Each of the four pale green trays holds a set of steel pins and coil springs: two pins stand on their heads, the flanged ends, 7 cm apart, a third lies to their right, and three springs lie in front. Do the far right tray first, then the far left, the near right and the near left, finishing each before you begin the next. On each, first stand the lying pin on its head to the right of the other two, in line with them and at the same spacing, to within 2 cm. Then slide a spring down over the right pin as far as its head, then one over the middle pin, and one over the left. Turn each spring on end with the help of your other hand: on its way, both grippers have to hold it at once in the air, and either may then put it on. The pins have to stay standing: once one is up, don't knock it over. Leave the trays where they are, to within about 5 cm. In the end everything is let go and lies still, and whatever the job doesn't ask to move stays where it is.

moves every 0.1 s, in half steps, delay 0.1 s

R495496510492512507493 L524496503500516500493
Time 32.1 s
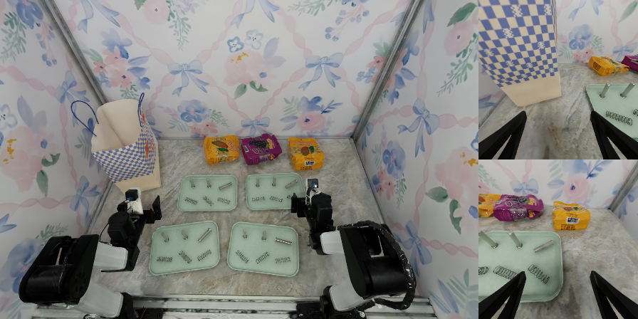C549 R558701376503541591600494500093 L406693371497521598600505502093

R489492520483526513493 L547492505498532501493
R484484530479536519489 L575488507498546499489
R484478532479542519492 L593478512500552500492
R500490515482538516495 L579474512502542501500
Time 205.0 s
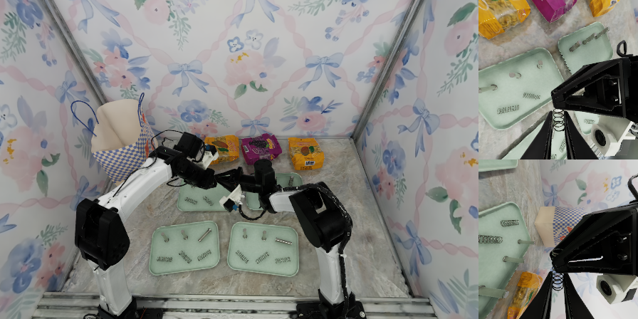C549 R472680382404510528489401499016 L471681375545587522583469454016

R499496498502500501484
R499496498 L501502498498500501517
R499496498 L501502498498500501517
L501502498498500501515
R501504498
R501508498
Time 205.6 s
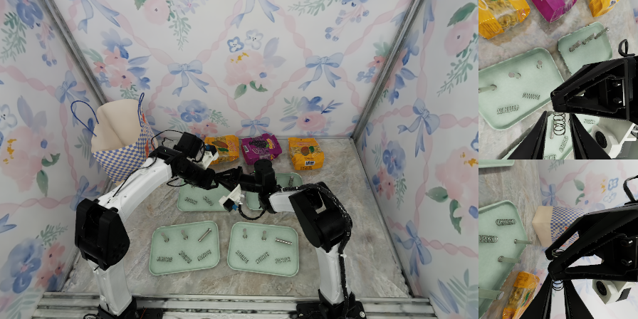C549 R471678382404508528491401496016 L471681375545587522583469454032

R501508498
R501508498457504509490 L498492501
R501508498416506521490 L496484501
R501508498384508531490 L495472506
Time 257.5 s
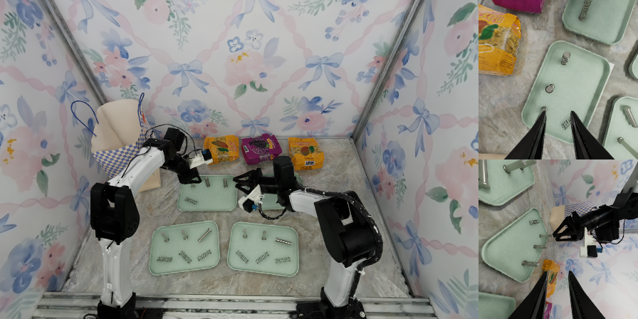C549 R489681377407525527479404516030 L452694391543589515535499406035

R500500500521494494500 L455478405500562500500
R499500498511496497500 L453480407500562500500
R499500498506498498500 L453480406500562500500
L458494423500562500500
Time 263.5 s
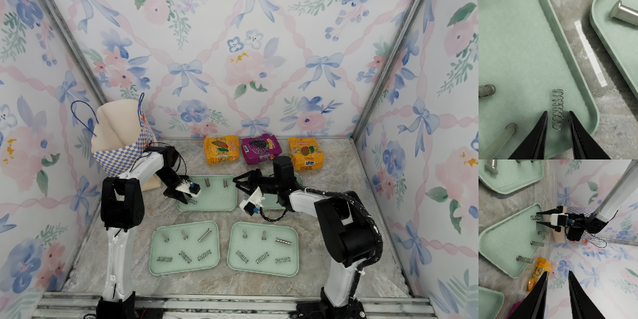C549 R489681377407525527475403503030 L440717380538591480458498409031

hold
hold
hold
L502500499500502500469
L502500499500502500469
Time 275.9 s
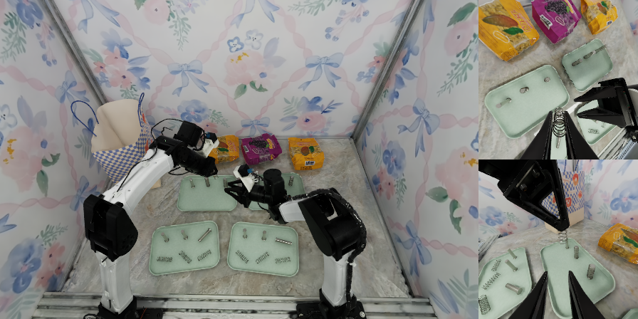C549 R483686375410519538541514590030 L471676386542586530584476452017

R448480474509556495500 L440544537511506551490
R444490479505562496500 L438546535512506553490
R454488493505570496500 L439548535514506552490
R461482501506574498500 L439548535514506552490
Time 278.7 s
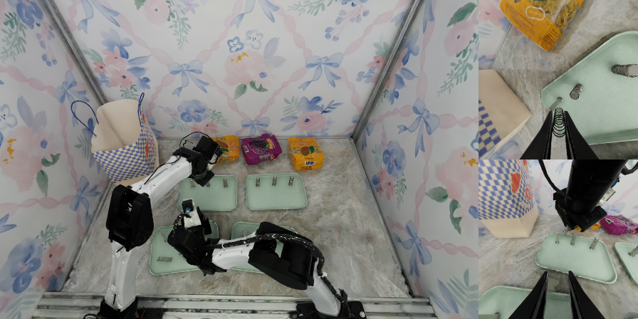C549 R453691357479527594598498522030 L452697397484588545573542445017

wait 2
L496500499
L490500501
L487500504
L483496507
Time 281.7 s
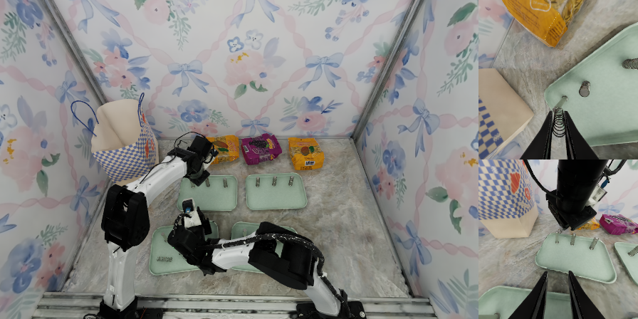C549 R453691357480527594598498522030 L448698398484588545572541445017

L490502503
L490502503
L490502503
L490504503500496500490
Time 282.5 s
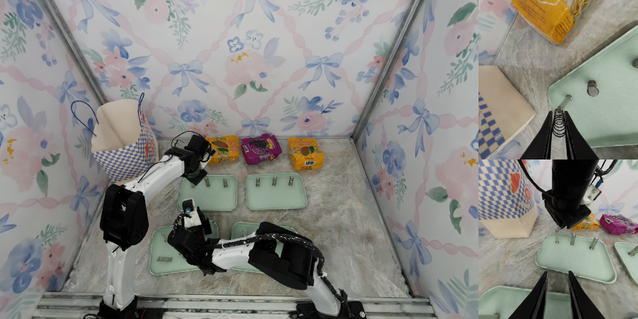C549 R453692357480527594598498522030 L445698399483588545573541446017

hold
hold
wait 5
L498504501502486493490
L497504503506472484490
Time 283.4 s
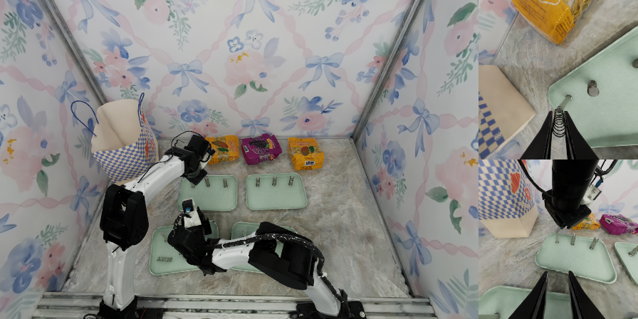C549 R453691357480527594598498522030 L445698399483588545574541447017

L495504504508460479490
L493504504509452474490
L494504502510450472490
L496504501510448472490
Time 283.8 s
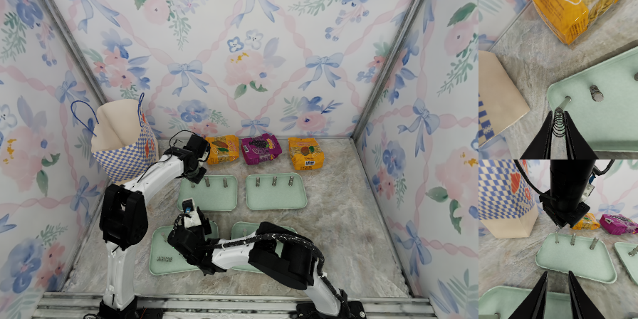C549 R453691357480527594598498522030 L444698400483588545586536463017

L496504501510448472490
L496506499510448472490
L493506498510448470490
L493506498510448470490
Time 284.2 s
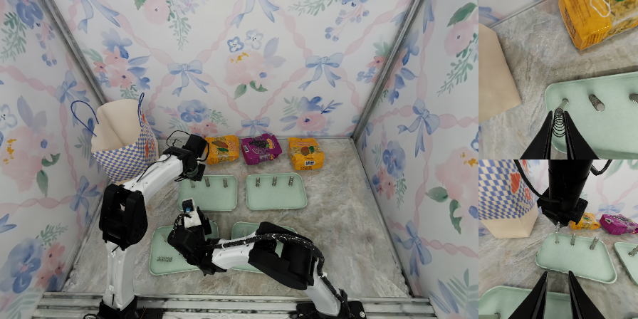C549 R453691357480527594598498522030 L444698400483587545596525488017

L494508493510448470490
L495506491510448470490
L495504491510450470490
L495498491510448470490
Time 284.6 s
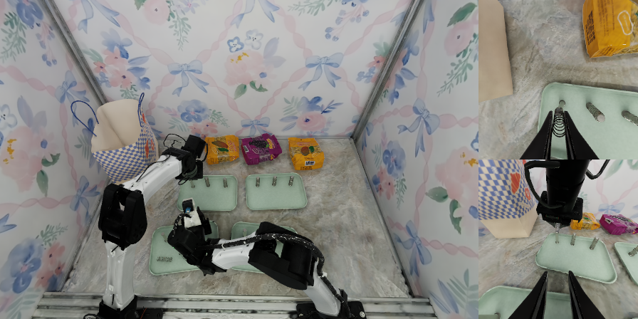C549 R453691357480527594598498522030 L443699400483588545598512515017

L496496495508462479490
L498496494506478486490
L500502494504490493490
L500508494
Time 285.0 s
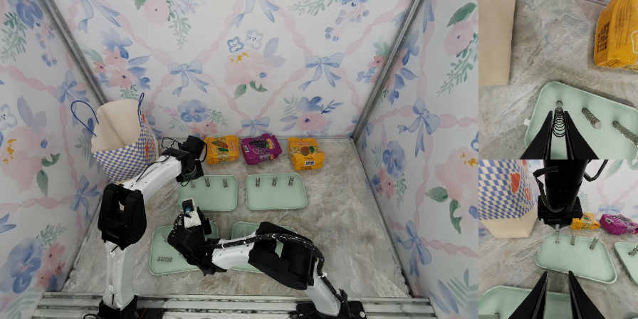C549 R453691357480527594598498522030 L442700400483588545595502533017

L500512494
L501516496
L501520496
L501524498
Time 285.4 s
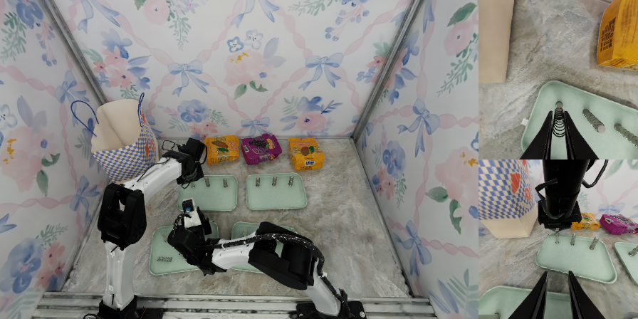C549 R453691357480527594598498522030 L442702400483588545594501534017

L501520498
L501520498
L501522496
L498528494
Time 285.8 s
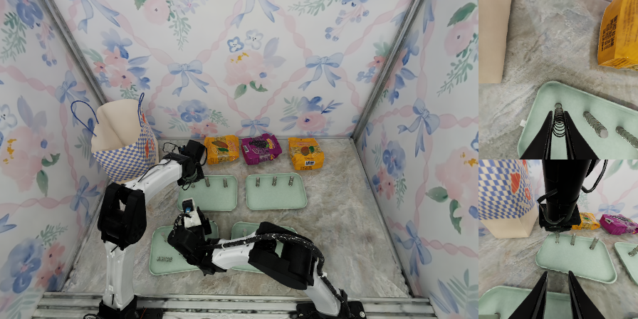C549 R453691357480527594598498522030 L442704400483587546594500534017

L500524494
L501524496
L501528496
L500534494
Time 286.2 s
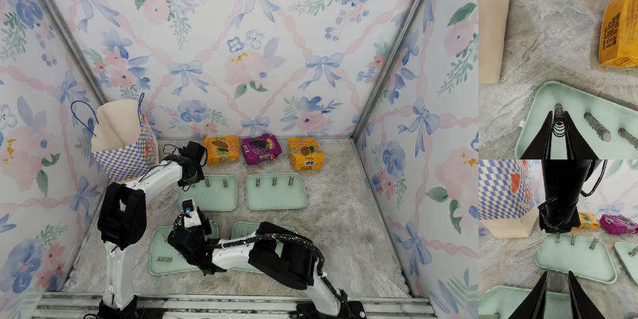C549 R453691357480527594598498522030 L442706400484587546594499534017

L498532494
L500528494
L500526494
L500526492
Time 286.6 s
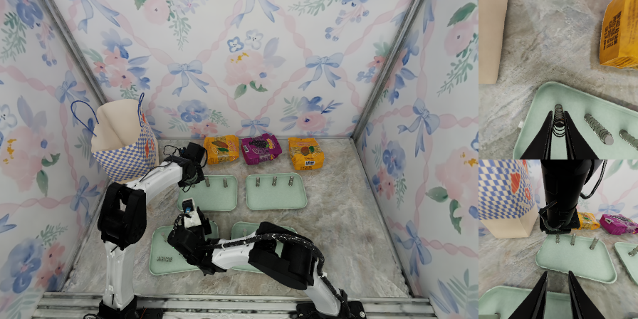C549 R453691357480527594598498522030 L442707400484587547594499534017

L500526492494502502490
L500526492494502502490
L498522492
L498520494
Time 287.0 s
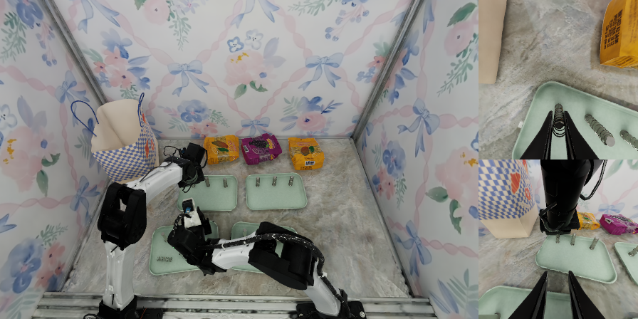C549 R453691357480527594598498522030 L442707400484587547594499534017

L498518494
L499512496
L499506496
hold
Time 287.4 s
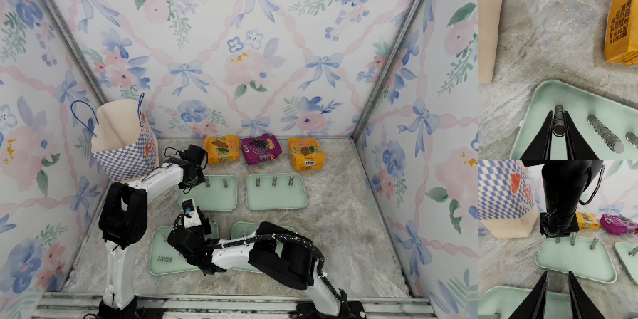C549 R453691357480527594598498522030 L442710400484587546594499534017

hold
L499500498499500502520
L499500498499500502520
L499500498499500502517
hold
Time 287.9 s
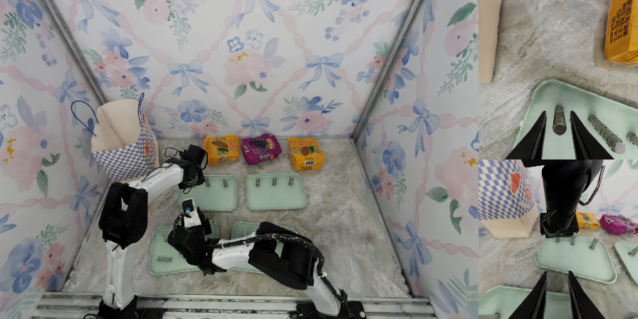C549 R453691357480527594598498522030 L442710400484588545594500534035

hold
hold
L501496502
L499496504
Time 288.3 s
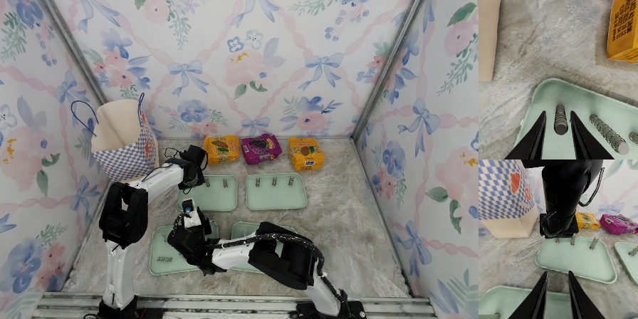C549 R453691357480527594598498522030 L442710399483588544594501534035

L499494504
L499494504
L499494504
L501494504
L501496504
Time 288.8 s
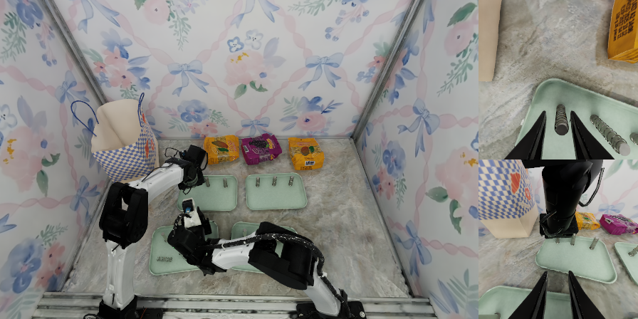C549 R453691357480527594598498522030 L442710399483588544594501534035

L501496504
hold
hold
hold
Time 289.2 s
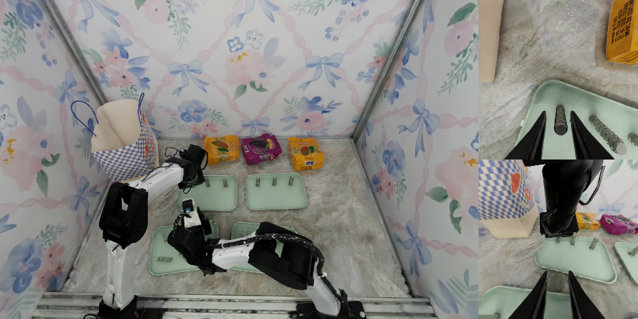C549 R453691357480527594598498522030 L442710400483588545594501534035

hold
R521500494493488492500 L500478500
R543502489485476484500 L500454500
R572502483479468479500 L501436498503506497500
R589486484479468479500 L500430494507512496500
R582482488482472482500 L500432487509514495500
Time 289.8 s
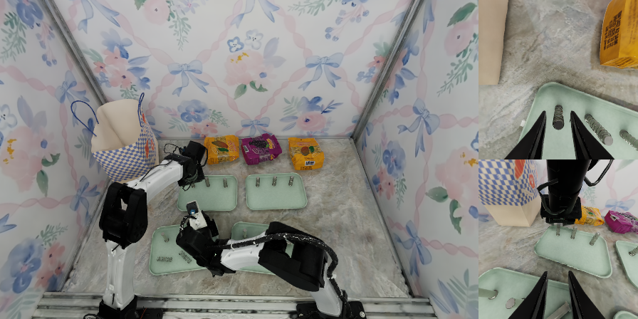C549 R459693354472536589594494533030 L442706401483587546594501533035

R580494482482470480500 L509422483514522492500
R584508475479466477500 L516422478519528488500
R584514473479468477500 L521432479519530488500
R589510475479468477500 L530440476523534487500
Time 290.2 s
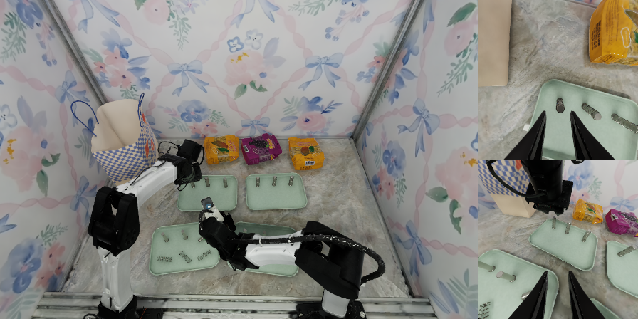C549 R471690352463545581589491545030 L442698397488586550597499524035

R588510472479466477500 L538446474527536486500
R584516468478468475500 L539452471525534486500
R588520465478466475500 L544450474528536483500
R588524461475464474500 L555448473532538482500
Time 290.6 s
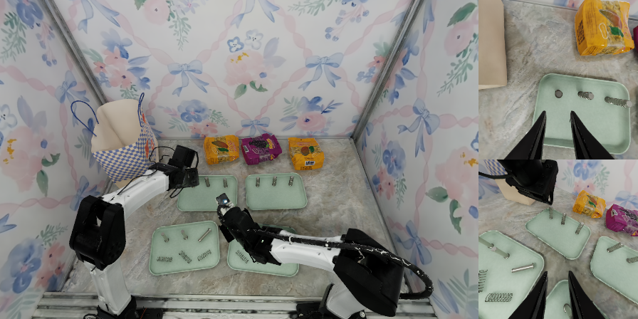C549 R483688350457555572581489557030 L444695392498583556599495511035

R587528461475466474500 L554454471530536483500
R589526456475464474500 L558452470530538483500
R590528452475462474500 L558450472532538482500
R588530451475464474500 L554454471530538483500
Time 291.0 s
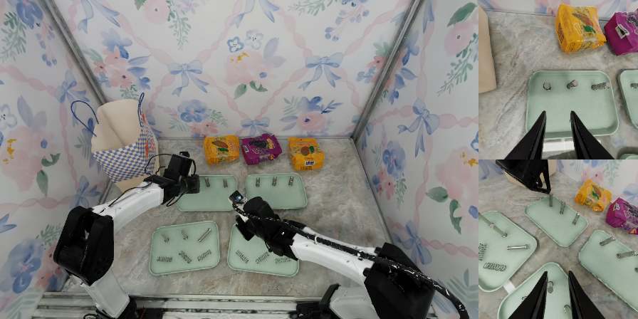C549 R496688349454564561573488568030 L449693386511577563599490495035

R588530446474462475500 L555452469530538483500
R588530444472460475500 L557450466532540482500
R582524446473462479500 L554452465530538483500
R580510447475460480500 L556450462532538482500
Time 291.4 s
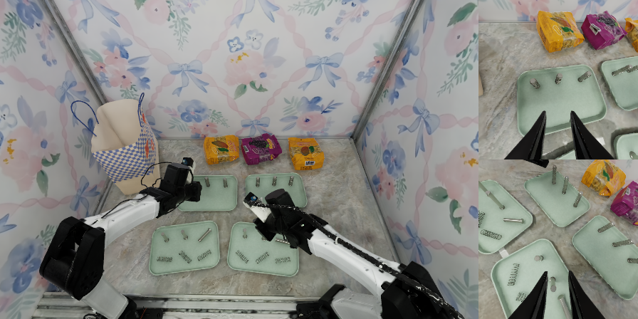C549 R511691346455575548562488578030 L453692380524571566597488478035

R578502445476458482500 L557448462534540479500
R572498449477460486500 L554452463532538482500
R575502444475460487500 L556450462532540482500
R576508440473456485500 L557448460532540482500
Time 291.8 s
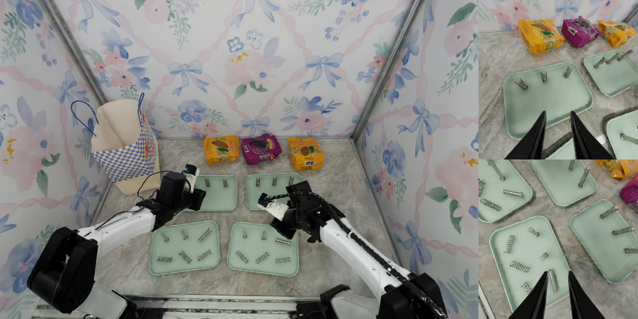C549 R524690344457583535550490586030 L458691374537564568592486463035

R571512439473460485500 L554448459530538483500
R556530442473462487500 L558448449534544479500
R541544442474464491500 L562446444537548478500
R522536449480472496500 L566446434539552478496
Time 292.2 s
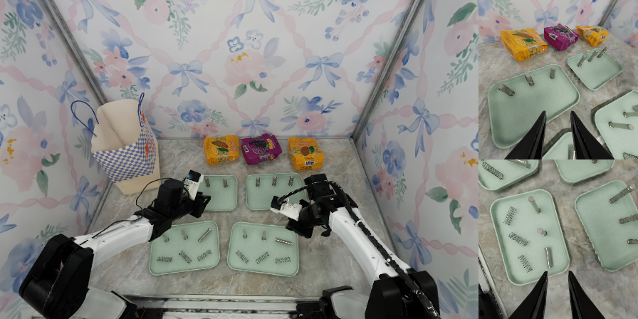C549 R535692341461590521537495593030 L464690367550556566584486448035

R511520459485480500500 L569442431541554477500
R502508464490488503500 L554440450534542479500
R500506466489494505500 L549440454534540479500
R499506469489496505500 L545442455532538482500
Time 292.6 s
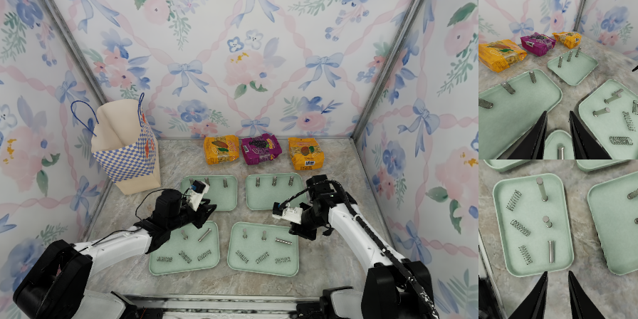C549 R537695339462591515528496596030 L471688360566545560571488431032

R499506469487498506500 L543450447530538483500
R500506471489500505500 L537454456525532484500
R499504477490500503500 L532454459525528484500
R499502484 L528456462523526485500
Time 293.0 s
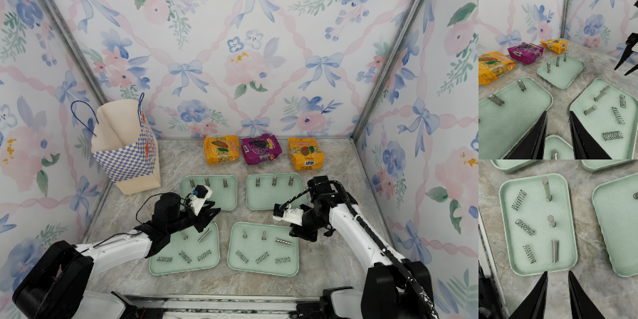C549 R537696337460591511527500596030 L475686355574538555562491422032

R498498494 L526462461521526487500
L525462463521524487500
L525464463519524488500
L524466461519524488500
